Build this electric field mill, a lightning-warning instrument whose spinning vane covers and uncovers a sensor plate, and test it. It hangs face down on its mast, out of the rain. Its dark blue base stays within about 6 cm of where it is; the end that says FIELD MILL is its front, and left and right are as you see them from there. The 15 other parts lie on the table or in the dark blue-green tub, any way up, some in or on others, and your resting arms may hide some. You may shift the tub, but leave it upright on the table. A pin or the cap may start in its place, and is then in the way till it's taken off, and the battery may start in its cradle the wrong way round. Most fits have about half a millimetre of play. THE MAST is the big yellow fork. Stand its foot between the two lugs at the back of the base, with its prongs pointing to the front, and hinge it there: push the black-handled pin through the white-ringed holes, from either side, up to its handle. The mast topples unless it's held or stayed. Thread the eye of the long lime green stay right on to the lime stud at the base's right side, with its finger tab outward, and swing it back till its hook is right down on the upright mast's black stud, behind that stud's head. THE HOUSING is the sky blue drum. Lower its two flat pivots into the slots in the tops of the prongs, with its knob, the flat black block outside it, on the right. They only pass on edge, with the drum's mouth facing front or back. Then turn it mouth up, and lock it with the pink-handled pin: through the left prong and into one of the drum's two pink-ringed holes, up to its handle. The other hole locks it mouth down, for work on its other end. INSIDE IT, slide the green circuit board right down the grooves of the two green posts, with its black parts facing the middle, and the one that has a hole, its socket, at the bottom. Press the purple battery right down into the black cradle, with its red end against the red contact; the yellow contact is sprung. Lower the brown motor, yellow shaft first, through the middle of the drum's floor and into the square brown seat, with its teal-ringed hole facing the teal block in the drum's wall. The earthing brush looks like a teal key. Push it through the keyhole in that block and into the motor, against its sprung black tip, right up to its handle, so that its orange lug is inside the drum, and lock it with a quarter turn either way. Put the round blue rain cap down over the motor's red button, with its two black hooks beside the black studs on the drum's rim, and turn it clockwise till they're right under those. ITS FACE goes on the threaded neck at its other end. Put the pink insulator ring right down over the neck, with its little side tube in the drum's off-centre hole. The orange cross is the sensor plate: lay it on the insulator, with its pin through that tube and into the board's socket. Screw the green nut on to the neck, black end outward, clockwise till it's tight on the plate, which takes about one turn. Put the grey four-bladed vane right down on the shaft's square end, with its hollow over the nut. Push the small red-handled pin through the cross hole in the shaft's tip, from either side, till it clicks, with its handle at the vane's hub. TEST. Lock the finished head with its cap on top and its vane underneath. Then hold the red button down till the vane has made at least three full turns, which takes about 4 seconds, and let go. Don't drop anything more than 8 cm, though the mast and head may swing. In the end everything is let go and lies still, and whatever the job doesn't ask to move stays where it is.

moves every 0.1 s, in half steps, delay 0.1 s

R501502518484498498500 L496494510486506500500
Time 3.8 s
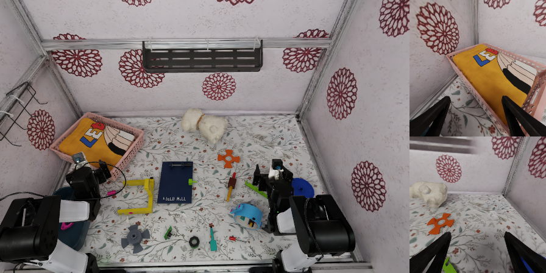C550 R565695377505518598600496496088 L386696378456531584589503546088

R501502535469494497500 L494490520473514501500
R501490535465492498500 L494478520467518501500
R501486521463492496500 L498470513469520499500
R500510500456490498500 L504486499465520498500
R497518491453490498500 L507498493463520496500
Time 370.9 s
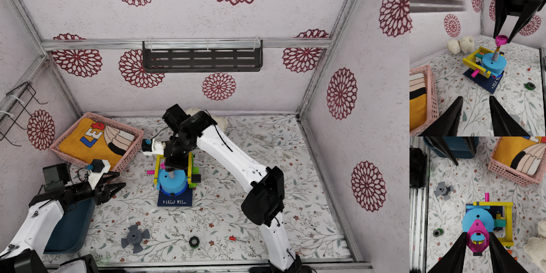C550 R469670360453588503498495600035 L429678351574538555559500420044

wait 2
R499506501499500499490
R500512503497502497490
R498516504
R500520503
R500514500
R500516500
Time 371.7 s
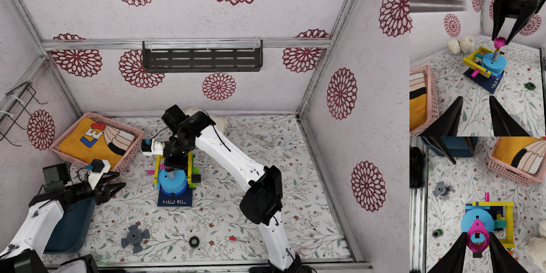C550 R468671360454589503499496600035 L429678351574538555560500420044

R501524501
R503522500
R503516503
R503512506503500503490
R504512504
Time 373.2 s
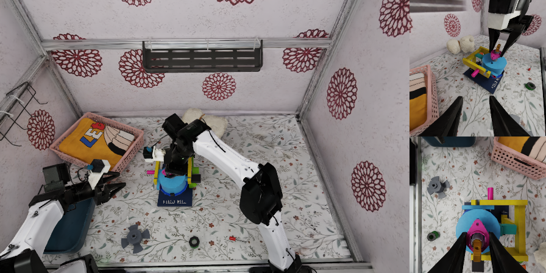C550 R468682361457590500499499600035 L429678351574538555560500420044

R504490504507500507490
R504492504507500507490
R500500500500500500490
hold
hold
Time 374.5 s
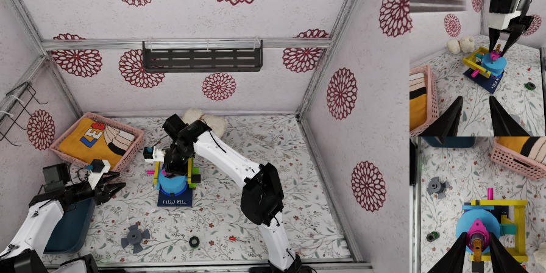C550 R468682361456590501499499600035 L429678351574538555560500420044

R500500500
hold
hold
hold
hold
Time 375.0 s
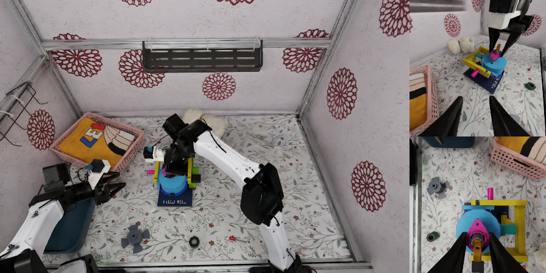C550 R468682361456590500499499600035 L429678351574538555560500420044

hold
R504496502503500503490
R506494503503500506490
R506490500504500507490
R507486499504500507490
R507486499504500507490
R507486499503500506490
R507484499503500506490
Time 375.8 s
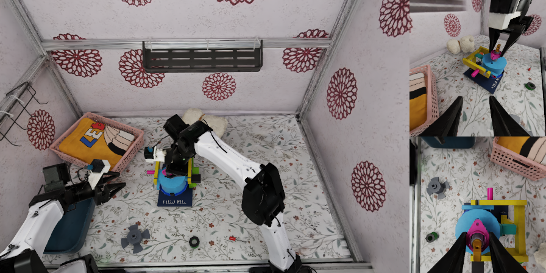C550 R469683361455589501499499600035 L429678351574538555560500420044

R504480499504500507490
R504480499504500507490
R504480499504500507490
R503480497503500506490
R501480499
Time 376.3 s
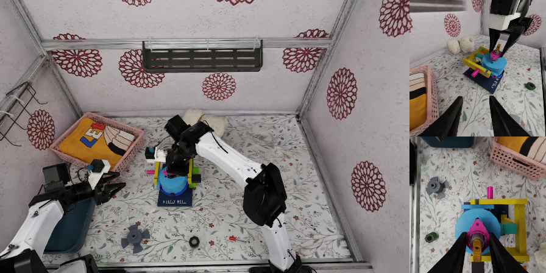C550 R469682361454589502499498600035 L429678351574538555560500420044

R501486499
R500494497
R499500496
R499504496
R500504497
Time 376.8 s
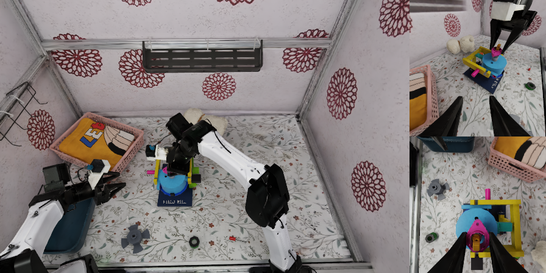C550 R469680361452588502499497600035 L429678351574538555560500420044

R500504497
R500504497
R500504497
R500504497
R500504497
R500504497
R500504497
R501504499
R501504499
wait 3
R499506496
R496508493
R497508494
R497504500
hold
hold
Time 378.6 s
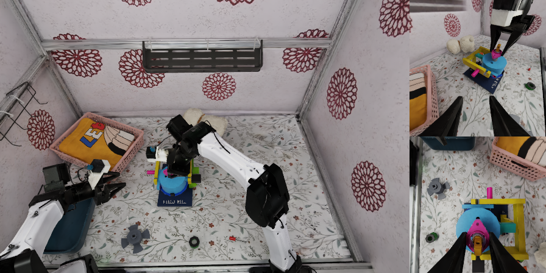C550 R469682361453588501499498600035 L429678351574538555560500420044

R500496500
R500496500
R500496500
R500494500
R500494500
R500494500
R500494500
R500496500
R500496500
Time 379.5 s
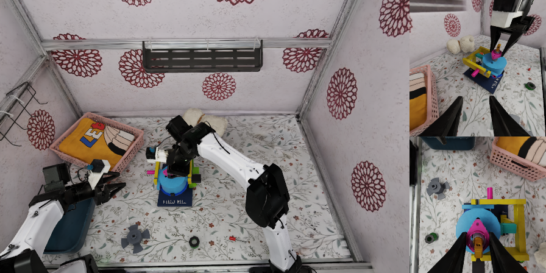C550 R469682361453588502499497600035 L429678351574538555560500420044

hold
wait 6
R500502500
R500504500
R500506500
R500508500
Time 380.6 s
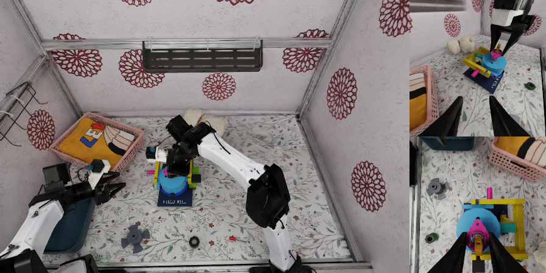C550 R469682361453588503500497600035 L429678351574538555560500420044

R499510501
R497512503
R497516503
R498520504
R500524503
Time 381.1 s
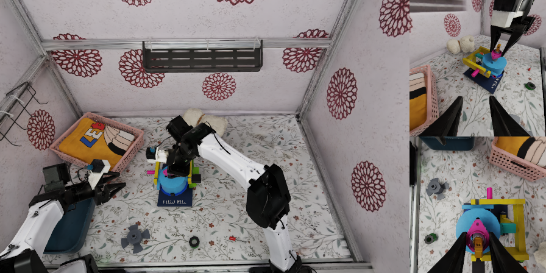C550 R469682361452588503500497600035 L429678351574538555560500420044

R501526501
R501518501
R501510501
hold
hold
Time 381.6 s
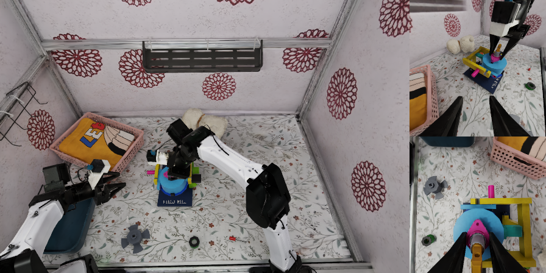C550 R469686361453588502500497600035 L429678351574538555560500420044

hold
hold
R501504501
R501506501
R501510501
R501510501
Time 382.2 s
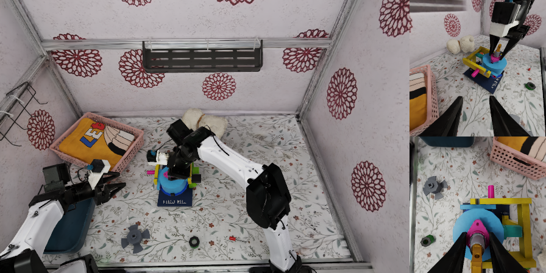C550 R469686361452588503500497600035 L429678351574538555560500420045

R501512501
R501510501
R501510501
R501512501
R501510501
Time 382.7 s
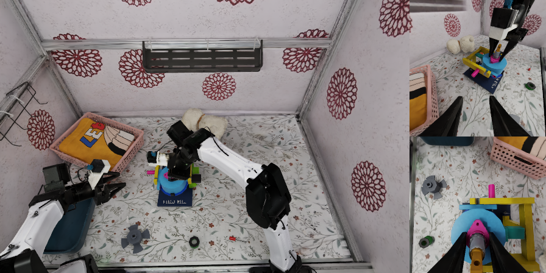C550 R469688361452588503500497600035 L429678351574538555560500420045

R501508501
R501506501
R501506501
R501506501
R500504500
R501504499
R501504499
R500504500
R501504499
R500504497
R500504497
R501504499
R501504499
R501504499
R500504497
hold
R501504499
hold
hold
R500500500
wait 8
R499500501500500500514
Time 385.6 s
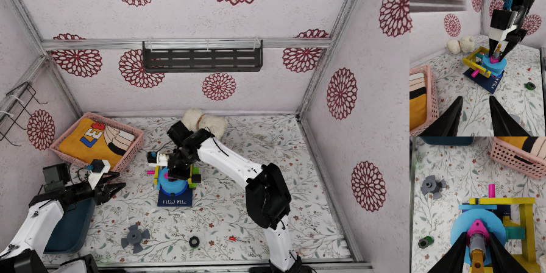C550 R469688361452588503500497600035 L429678351574538555560500420045

R499500501501500501509
R499500501501500501506
R493498507
R493498507
R493498507
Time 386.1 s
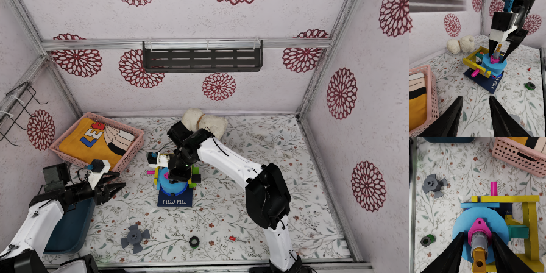C550 R470688360454589502500498600044 L429678351574538555560500420045

R493498507
R496498504
hold
hold
hold
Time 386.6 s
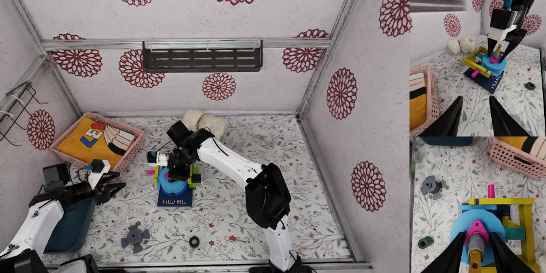C550 R469688361452588503500496600044 L429678351574538555560500420045

hold
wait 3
R504478499
R509460497499500499500
R517424498499504499500
R520394500499506499500
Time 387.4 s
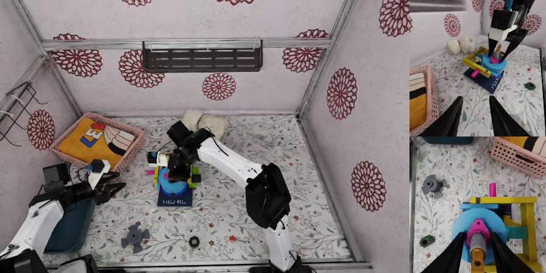C550 R469685360453588502500497600044 L429678351574538555560500420045

R532380508499512501500
R548382512496520501500
R560400531497528506500
R563410548498536510500
R564452561500538511500
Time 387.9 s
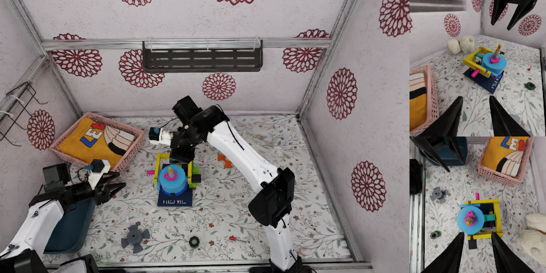C550 R476660367447584513511492599044 L429678351574538555560500420045

R559482568501538513500
R552502563501534513500
R551498562507532516500
R552486563512532519500
R554480559515530519500
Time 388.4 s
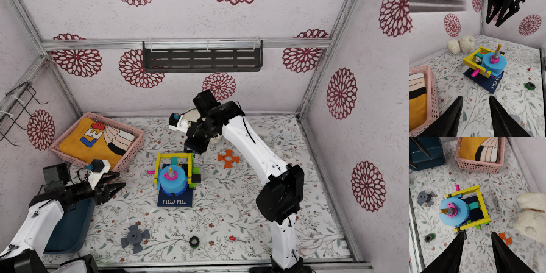C550 R488666379448583521533496594044 L429678351574538555560500420045

R557482556517530520500
R558488555517530520500
R558490549517530517500
R561490549518530519500
R563490548519530517500
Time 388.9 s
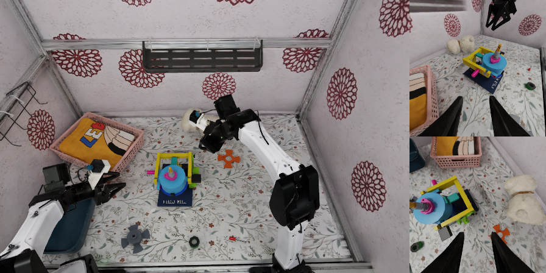C550 R502672388448579532550497587044 L429678351574538555560500420045

R564490544519528517500
R563494545521528516500
R560500542521528516500
R556504541521526516500
R546512542521522513500
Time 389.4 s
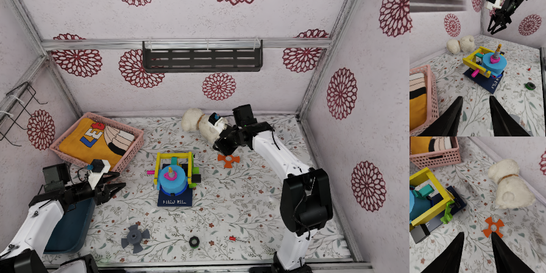C550 R516682392451576543565498576044 L429678351574538555560500420045

R537518547521520513500
R530520546521518510500
R525530546518516510500
R522542546517516509500
R520554544514514509500
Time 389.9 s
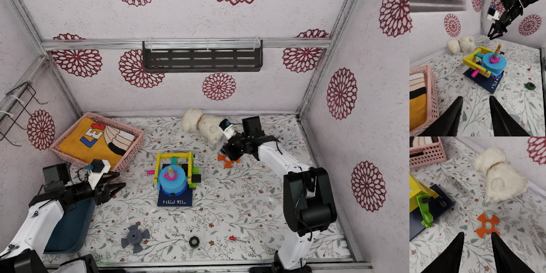C550 R523692397452571552572497570044 L429678351574538555560500420045

R522566534508514506500
R522560526507514504500
R519546523507512504500
R518534522507512504500
R516524523506510503500
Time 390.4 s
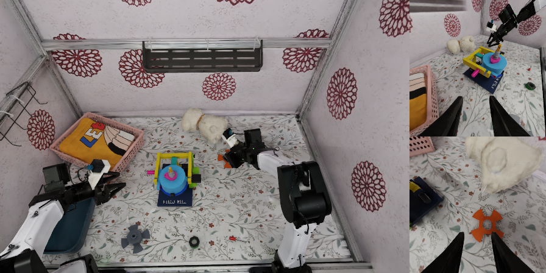C550 R526706398454570554575499566044 L429678351574538555560500420045

R509520521504508502500
R505518520504506502500
R502518517503506500500
R500520514
R500520514
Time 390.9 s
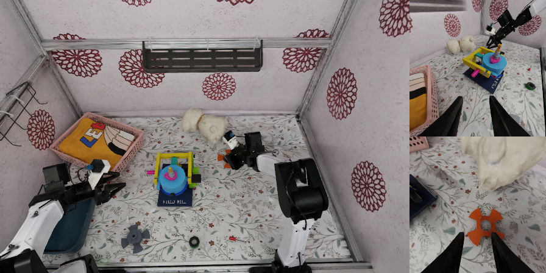C550 R526710399454570555576500565044 L429678351574538555560500420045

R501520513500506500500
R503520514
R501514513
R501508513
R503502511
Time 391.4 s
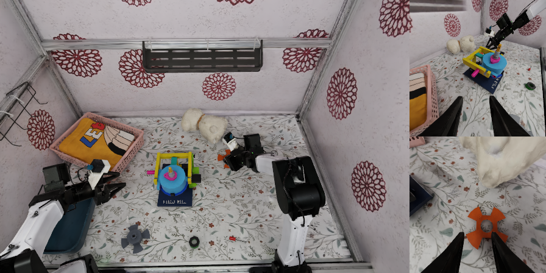C550 R526713400454571554577501564044 L429678351574538555560500420045

R503500511
R503500511
R503502509
R501502507
R500500506
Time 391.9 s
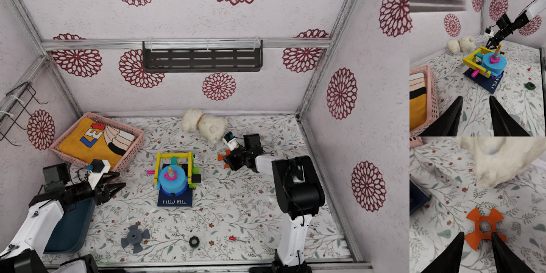C550 R527714401455570555578500563044 L429678351574538555560500420045

R498498504
R499496501
R499496501
R499496501
R499496501
R499496501
hold
hold
hold
R500496503
R500496503
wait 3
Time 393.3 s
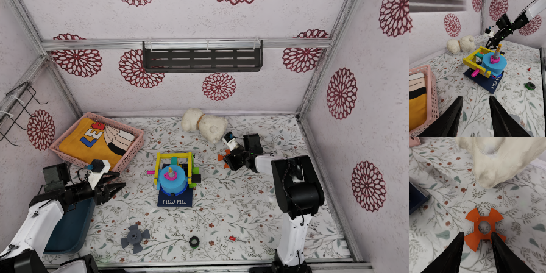C550 R527713401456570556578500562044 L429678351574538555560500420045

hold
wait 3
R491512508
R486520517497498500500
R483524517
R486526514
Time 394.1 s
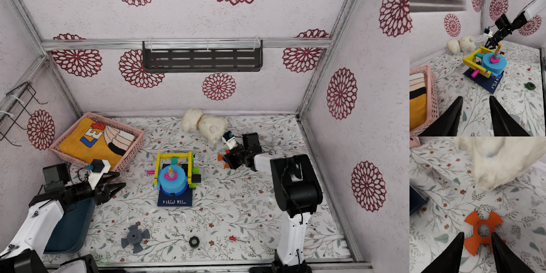C550 R525715404455570555578500563044 L429678351574538555560500420045

R488524511
R490522513
R491514511
R493512510
R493512513
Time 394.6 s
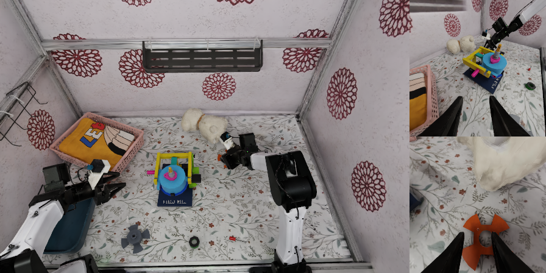C550 R523718405455571554577501564044 L429678351574538555560500420045

R493512513
R493516513
R494516511
R496510510
R498508507
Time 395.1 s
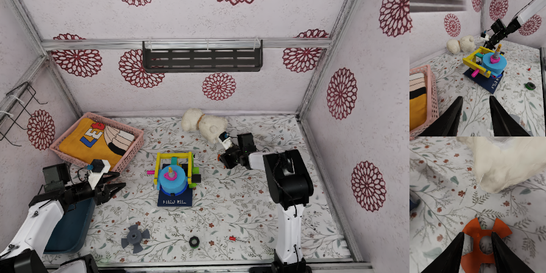C550 R522720407454571554577501564044 L429678351574538555560500420045

R498504504
R498504504
R498504504
R498504504
R500504503
R501504501
hold
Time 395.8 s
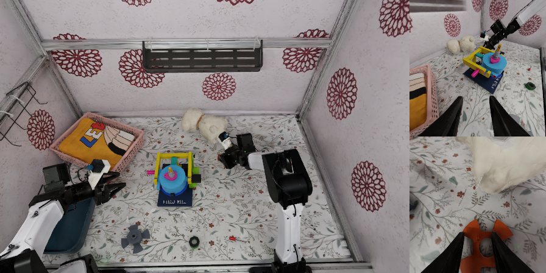C550 R522720407455571555577500563044 L429678351574538555560500420045

hold
R500502500500500500460
R501504499500500500460
R501504499500500500477
R501504499
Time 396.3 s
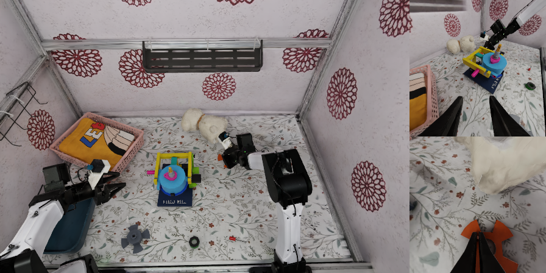C550 R522720408455570555578500563003 L429678351574538555560500420045

R500504497
R502504496
R502504496
R502504496
R502504496
R502504496
R502504496
R502504496
R502504496
R502504496
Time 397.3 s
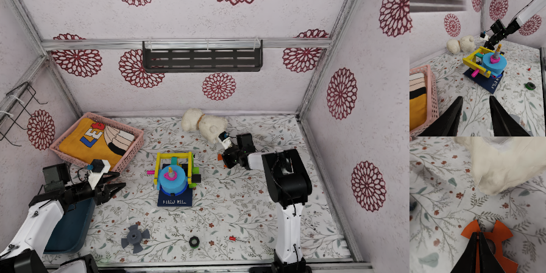C550 R522720408455570556578500563003 L429678351574538555560500420045

R502504496
R502504496
R502504496
R502504496
R502504496
R502504496
R502504496
R502504496
R502504496
R502504496
R502504496
R502504496
R502504496
R499474496 L515494505508506506531
R497444497497500503498 L528490509515510510531
R497434497 L528488512517510512517
R482410498493506515498 L538482516525512515500
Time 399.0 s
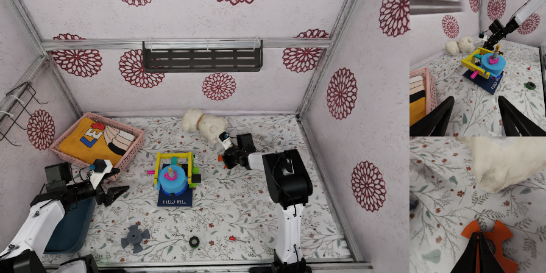C550 R522720405456573552578502563003 L432678351576538553556505417075

R462386503492510530498 L543478522532512516500
R462388512498510530498 L535480519527510513500
R449378513498510535498 L539474521531508512500
R443378507495512541498 L548468521535508513500
R438372502489516546498 L566458517542514512500
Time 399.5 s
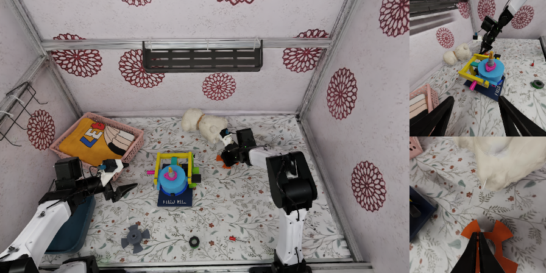C550 R519713402451574546581520555003 L441674353578535552546524414075

R435364499486516549498 L569448514548514509500
R435358496485516551498 L569442511549510505500
R436356494482516551498 L571436507549510502500
R438358487481516549498 L572428497550510497500
R438358485482514548498 L571424493550510494500
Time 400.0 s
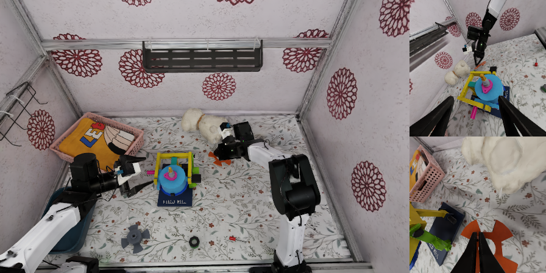C550 R510701397439569539579548538003 L457666352584525548532548419075

R441360482481512546498 L571426485545508490500
R444360479482512545498 L570430480541508488500
R447360479481512543498 L567452491529506489500
R448362475481510543498 L562470504517504492500
R450366473479510542498 L539486515509498495500
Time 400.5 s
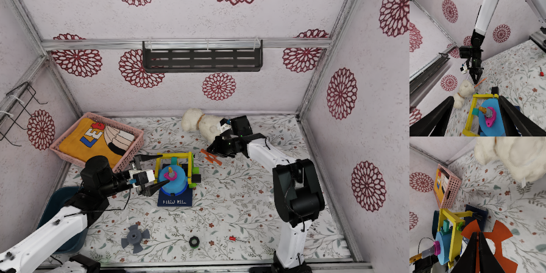C550 R503688391429563531570570517003 L472657347590512541525563427075

R450370471476508542498 L518486519504494496500
R451376469475508541498 L504474516506492494500
R451376469477506539498 L503472511507494493500
R454382467477506539498 L503472511507496496500
R455384468477506539498 L503474509507496496500
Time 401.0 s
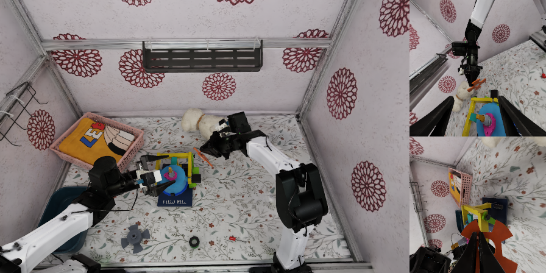C550 R496679384421556522556582492003 L474659348590512542526563427075

R457390467475504538498 L503478509506498497500
R458398465474504536498 L501488504
R460406464472502535498 L500494503
R461410462471500533498 L501500501
R463414461471500531498
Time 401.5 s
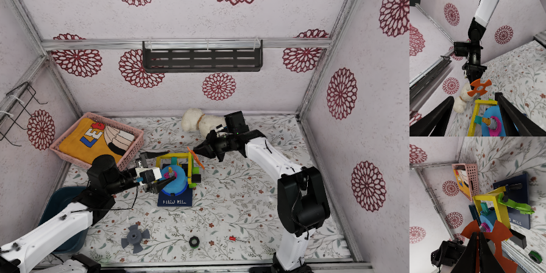C550 R490673377414549513542584466003 L474655349590509543528565429075

R465418461470500529498
R467420460470498529498
R470420457471498528498
R471422458473496526498
R474422461477496525498
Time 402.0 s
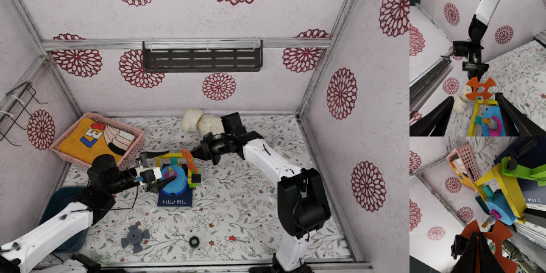C550 R486670370409542503533574441003 L475655350590510544528565429075

R478426471487496521498
R482430476491496520498
R484432477495494518498
R484432477495494518498
R485434478500494517498
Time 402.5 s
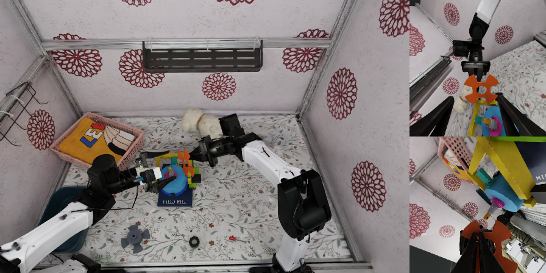C550 R484668366407537496529564429003 L475655350590510543528565429075

R485434478501494516498
R486436477504494516498
R488436479504494516498
R489438483508494514498
R490440490514494514498
